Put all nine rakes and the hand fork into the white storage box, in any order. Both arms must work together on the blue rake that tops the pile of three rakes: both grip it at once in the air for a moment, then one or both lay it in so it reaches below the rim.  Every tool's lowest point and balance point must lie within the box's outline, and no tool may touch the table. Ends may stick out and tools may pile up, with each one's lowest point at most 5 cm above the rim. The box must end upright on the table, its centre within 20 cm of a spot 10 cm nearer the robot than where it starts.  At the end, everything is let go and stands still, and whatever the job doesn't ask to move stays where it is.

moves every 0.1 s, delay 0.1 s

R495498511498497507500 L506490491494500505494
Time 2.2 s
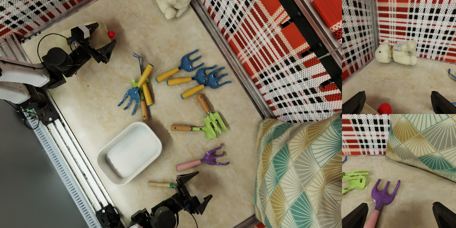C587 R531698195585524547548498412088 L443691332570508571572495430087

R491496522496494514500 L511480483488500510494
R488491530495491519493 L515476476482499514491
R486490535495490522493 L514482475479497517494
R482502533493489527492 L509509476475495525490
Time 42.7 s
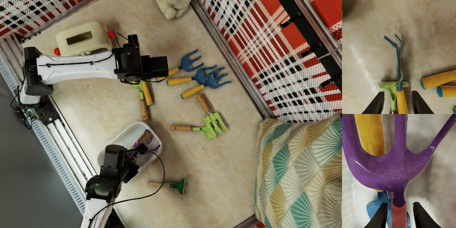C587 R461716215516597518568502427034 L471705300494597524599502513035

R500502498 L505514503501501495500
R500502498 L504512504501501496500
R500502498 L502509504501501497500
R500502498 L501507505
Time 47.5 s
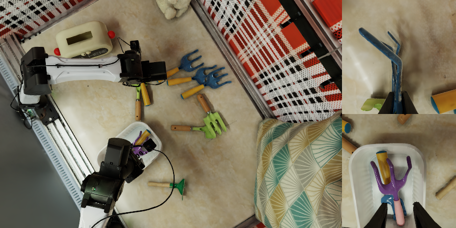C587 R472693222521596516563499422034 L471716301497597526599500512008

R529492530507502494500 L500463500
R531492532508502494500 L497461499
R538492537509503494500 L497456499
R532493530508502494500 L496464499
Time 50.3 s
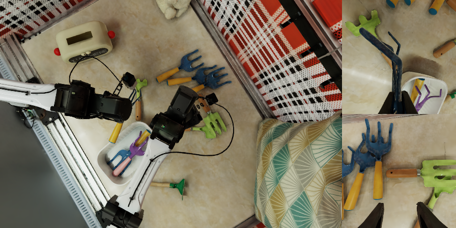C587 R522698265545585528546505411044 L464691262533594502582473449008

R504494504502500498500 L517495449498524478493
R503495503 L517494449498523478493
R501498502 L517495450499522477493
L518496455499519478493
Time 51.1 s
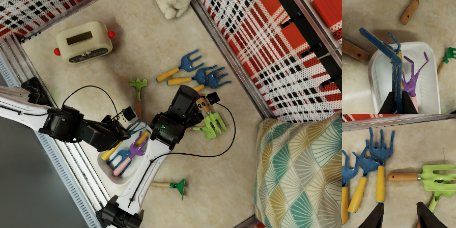C587 R524695266547583530546506411044 L463698238555583486545457422008

R499503499 L516492480499507486493
R499503499 L514493481498506487493
R499503499 L514493483498505489493
R499503499 L513494483498505489493
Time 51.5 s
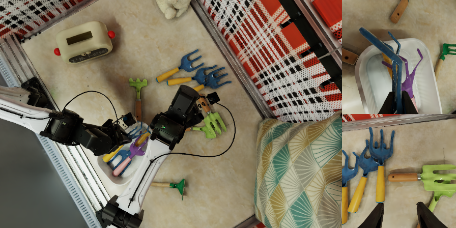C587 R524695266547583530546506411044 L463699234559579484538455419008

R499503499 L513494483498505490493
R499503499 L511495484498505490493
R499503499 L511494487498504492493
R499503499 L511493489498503493493
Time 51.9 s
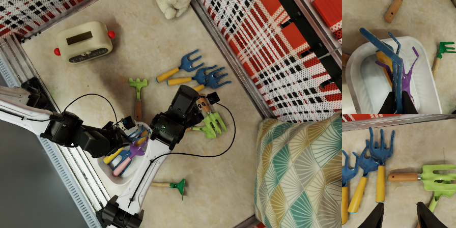C587 R524695266546583530546506411044 L464700232562576482533454418008

R499502499 L512492490498503494493
L511493490498503494493
L511493490498503494493
L509494491498502495493
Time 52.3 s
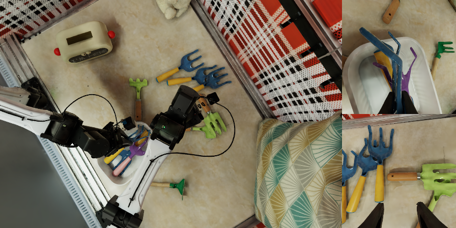C587 R523696266546584529546506411044 L465699232564575482531453417008

L507497493498501497493
L504500496
L503502498
L501501499
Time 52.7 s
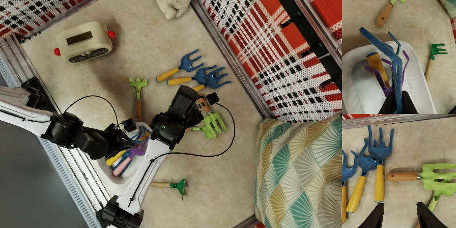C587 R523696266546584529546506411044 L466698230566572480528451418008

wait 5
L500502499
L500505499
L500506500
L500509500
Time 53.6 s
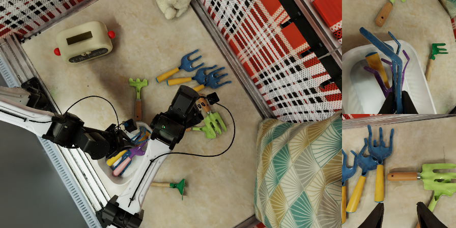C587 R523696266546584529546506411044 L467699230566572479528451418008

L499511500
L498513500
L497515501
L496517502
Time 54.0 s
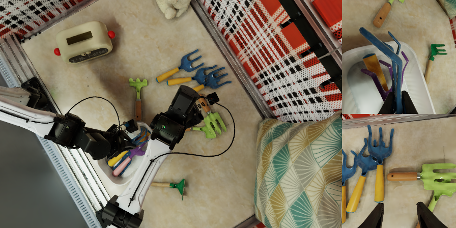C587 R523696266546584529546506411044 L468700229567571479528450418008

L496516502
L495516502
L496516502
L496515502
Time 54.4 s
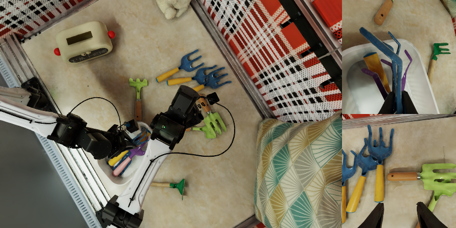C587 R523696266546584529546506411044 L468702229567571479528450418008

L496516501
L496516502
L496516502
L495517502
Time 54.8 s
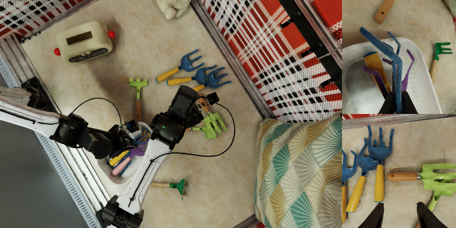C587 R523696266546584529546506411044 L468704229567571479527450418008

L495518502
L495517502
L494518502
L493520503502500503493
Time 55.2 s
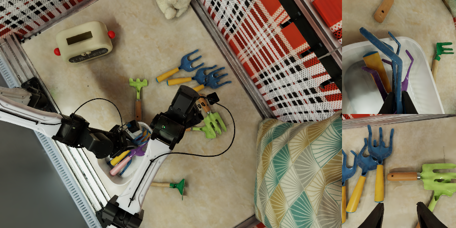C587 R523696266546584529546506411044 L468706229568570479527449418008

L492521503502500503493
L492519503502500503493
L492517503502500504493
L491517504502500504493
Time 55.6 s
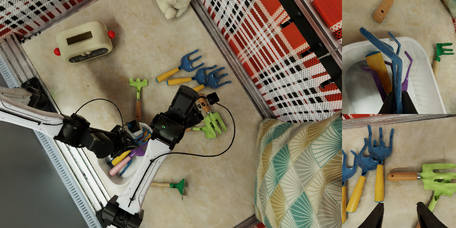C587 R523696266546584529546506411044 L469707228569569478526448419008

L491517504502500504493
L490517504502500505493
L490517504502500505493
L490517504502500505493
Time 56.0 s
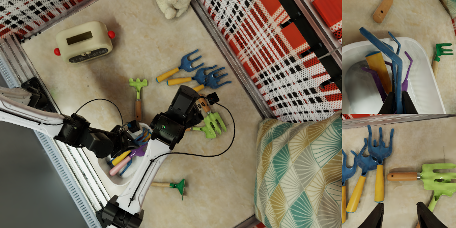C587 R523696266546584529546506411044 L469707228570568478526448419008

L500500500500500500493
hold
hold
hold
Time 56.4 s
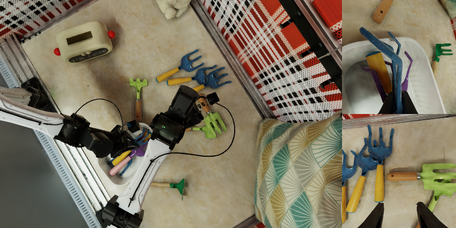C587 R523696266546584529546506411044 L469707228570568478526447419008

L500500500500500500515
L500500500500500500515
L500500500500500500512
hold
hold
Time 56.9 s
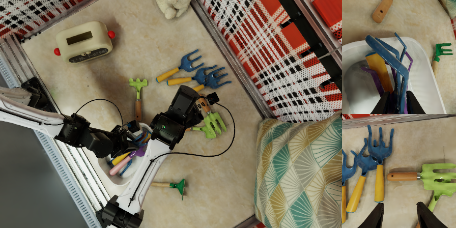C587 R523696266546584529546506411044 L469707228570568478526447419021

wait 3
L493486503
L486473505
L483467506
L485456512500500499500
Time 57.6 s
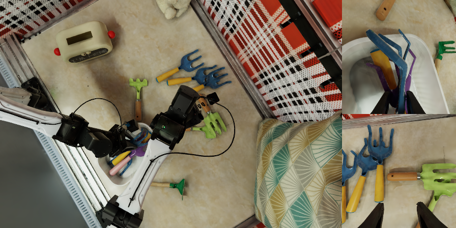C587 R523696266546584529546506411044 L466707229568570479527449418021

L489452518501500498500
L492454521502501498500
L503462530503502498500
L511473537505503499500
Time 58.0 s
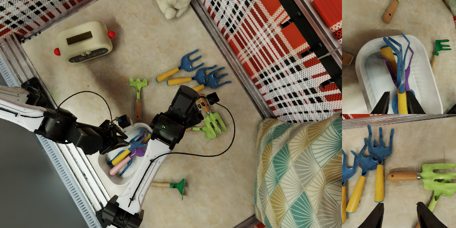C587 R523696266546584529546506411044 L461698234565573480528452417021

L516482542507503501500
L513484527505504499500
L514486524505506499507
L516490528506507500507
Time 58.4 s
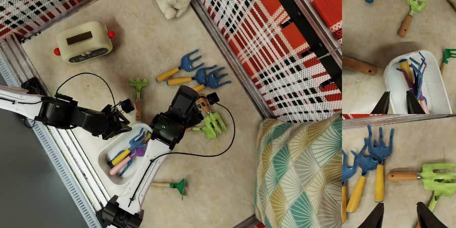C587 R523696266546584529546506411044 L464695247563576485531458415021

L520490537507506501500
L518487528506505499500
L516486526506506498500
L516487529507507499500
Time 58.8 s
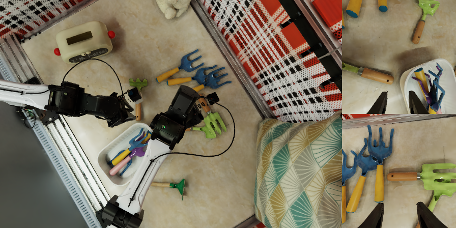C587 R523696266546584529546506411044 L467696258557581488531465411027

L520488537507506500500
L518488530506504499500
L517489529506505499505
L516489531507506500505
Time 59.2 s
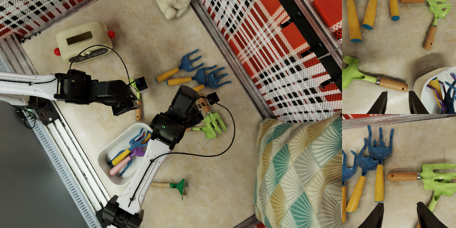C587 R523696266546584529546506411044 L470697268553584492530472409028

L521489539508507500500
L517488532506505499500
R495506510500500500522 L516489531506506499500
R490512520501500499522 L515490532507506500500
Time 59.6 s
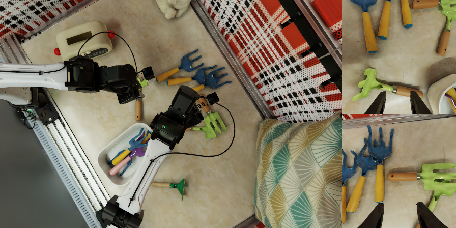C587 R523696266546584529546506411049 L474697279549587495528479406031

R488517528501501499512 L520490539508506501500
R487517524 L516490532506505500500
R487523525 L515491532507505500506
R490525524 L514491534507506501506
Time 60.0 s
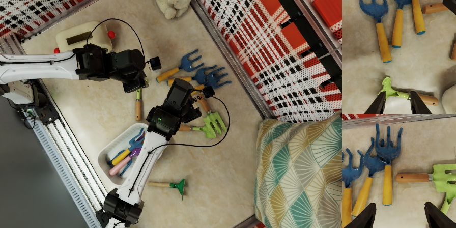C587 R520700272547583530546506412065 L478698289545589498525485404032

R492527528 L519490542508506502500
R492524520 L515490535507504500500
R495529511 L513492534507504501500
R501529505 L511493533507505502500
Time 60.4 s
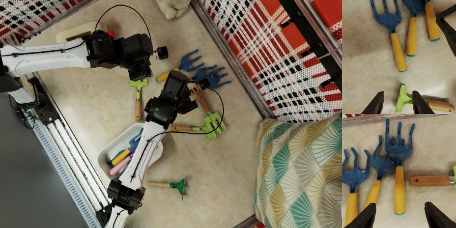C587 R519706280548582531546507412065 L482698299541591501522491403036

R507528505 L516491537508505502500
R508526507500501499500 L513493537508504502500
R508525507 L506493525506503501500
R509521506 L503492514504502500500
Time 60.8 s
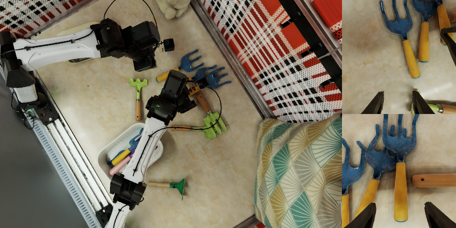C587 R519712281547583529546505411065 L485698307538593503519495402036

R509522504 L503491507503501498500
R508525502 L505490507503500497500
R508527500 L507490507503500496500
R508524500 L507490507503500496500
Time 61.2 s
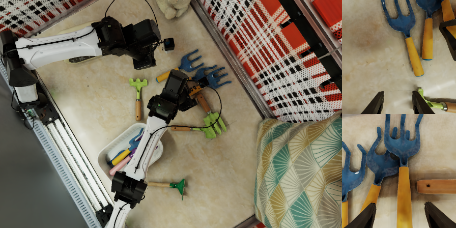C587 R520716283548582532546507411065 L484699309535594503517497401036

R507520500 L507491507503500496500
R507518501 L506492506502500497500
R507515501 L504495505
R506513501 L503497503
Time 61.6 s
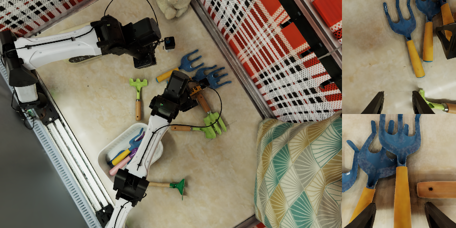C587 R521719283548582531545507411065 L485697310537593505516499401036

R505512500 L502500502
R504510500
R504509501
R504509501
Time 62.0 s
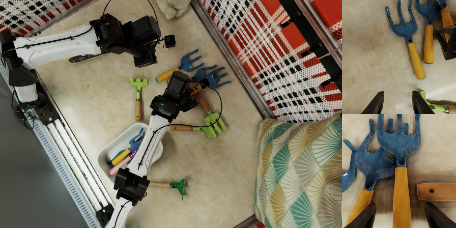C587 R522721283548582530545506411065 L486696310538592506517499401036

R503508500
R502505499
hold
hold
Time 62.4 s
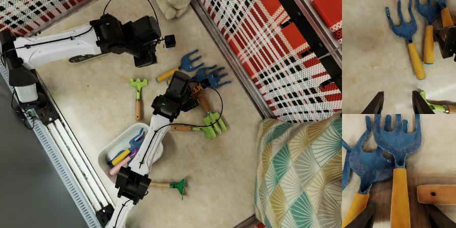C587 R523723283548582530545506411065 L486696311538592506517499401036

hold
hold
hold
R499500500500500501460
R499500500500500501460
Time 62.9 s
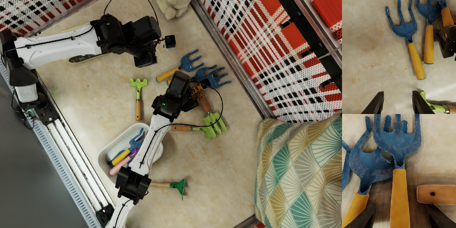C587 R523723283548582530546505411065 L486696311538592506517499401036

R499500500500500501460
R498502499500500501473
R498502499500500501478
R498502499499500501478
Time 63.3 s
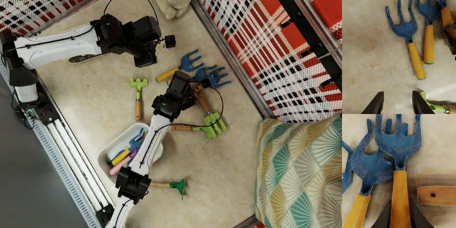C587 R523722283548582530546506411023 L486696311538592506517499401036

R498502499499500501478
R498483499500500500490
R498465499501500500490
R499445499504499498490
R500430500507499496490
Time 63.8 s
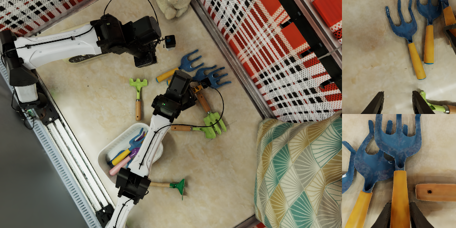C587 R523720283547583530546506411023 L486696311538592506517499401036

R499422497509499495490
R500427499510499495490
R501409501514498493490
R502423502513498493490
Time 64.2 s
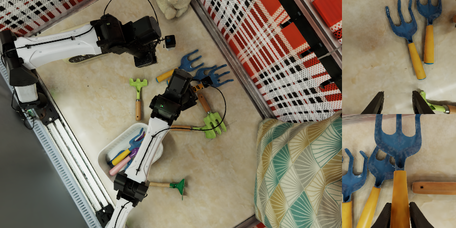C587 R522708282548581533546508412023 L486696311538592506517499401036

R494422493509498494490
R486420484506499495490
R477430473500499497490
R471439467497500499490
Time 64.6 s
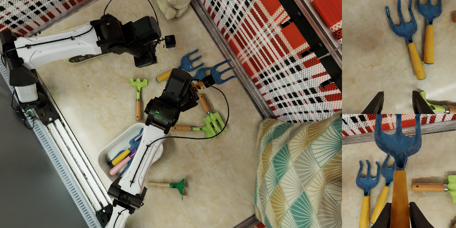C587 R521695281549578538548512413023 L486696311538592506517499401037

R467449464494500500490
R472465472494500499490
R471478471496500498490
R470485466499500497490
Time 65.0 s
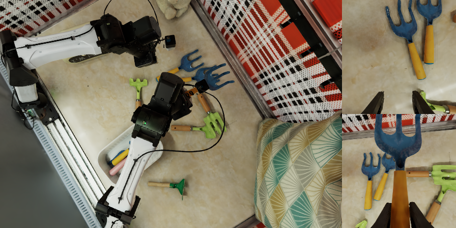C587 R513682272547582534549507413023 L486696311538592506517499401037

R468481463503500495490
R479465481510500492490
R481459488514500490490
R480465486513500491490
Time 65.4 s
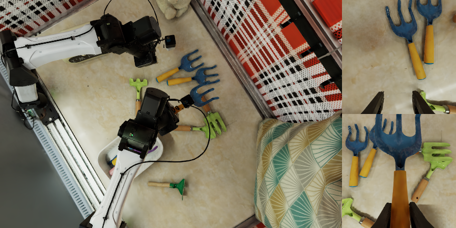C587 R503685260545585528551501414023 L486696311538592506517499401037

R474476475510500492490
R480476482509501493490
R480473483511501493490
R480474481511501492490
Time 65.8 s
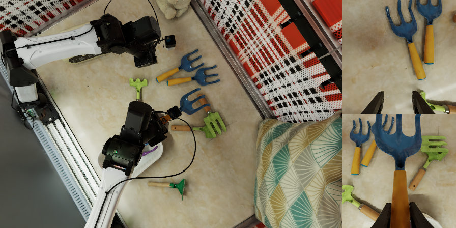C587 R495685252546584530553502415023 L486696311538592506517499401037

R474479473509500493490
R479477480509500493490
R480476481510501493490
R480479478509501493490
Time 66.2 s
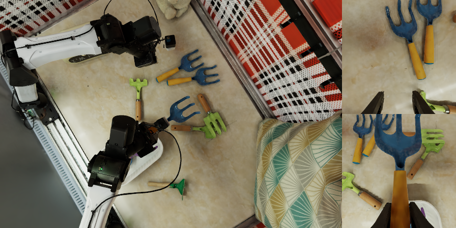C587 R487684244547582534555503417023 L486696311538592506517499401037

R474484471508501493490
R480482477508501494490
R481481477508502494490
R481483475508502494490
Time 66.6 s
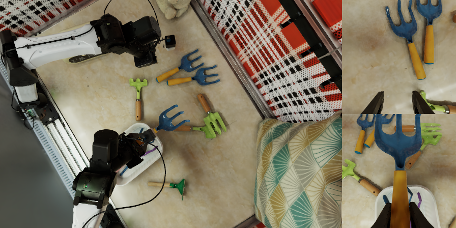C587 R478683236549579537557504418023 L486696311538592506517499401037

R475487469507502494490
R481487474507502494490
R483490474507502494490
R483496471506503494490
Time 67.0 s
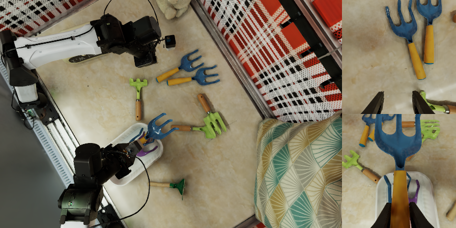C587 R469682229550576541559505420023 L486696311538592506517499401037

R477500466505502494490
R484496473505503495490
R489503476505504495490
R492513477505504495490
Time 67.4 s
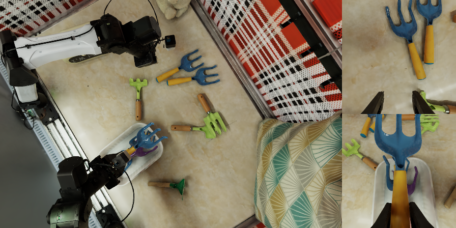C587 R461684221550575543561504421023 L486696311538592506517499401037

R489522476505503495490
R491514483506503496490
R496508491509504496490
R499505495510504496490
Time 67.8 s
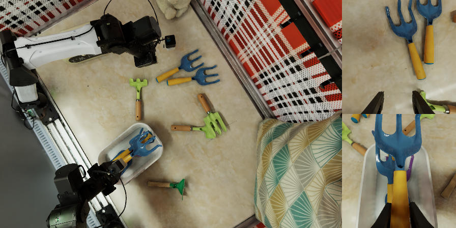C587 R457693213551575541562500422023 L486696311538592506517499401037

R499507495509503496490
R499505496508503497490
R500501498508503497490
R501499499508503497490
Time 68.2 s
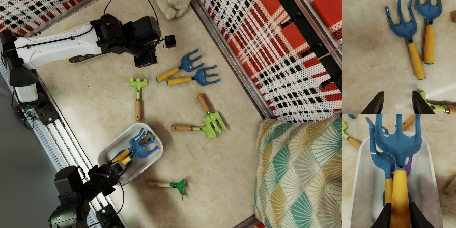C587 R455699211553574542561502421023 L486696311538592506517499401037

R501499498507502497490
R501499498506502496490
R501499498506502496490
R502499498506502496490
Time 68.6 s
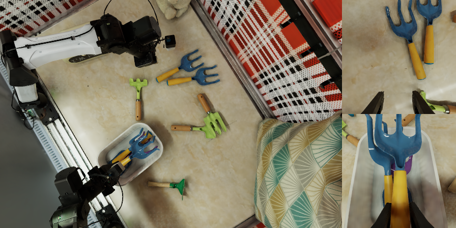C587 R454702210553573543561503421023 L486696311538592506517499401037

R503498498505502496490
R504496499504502496490
R504494500504501496490
R504494500504501496490
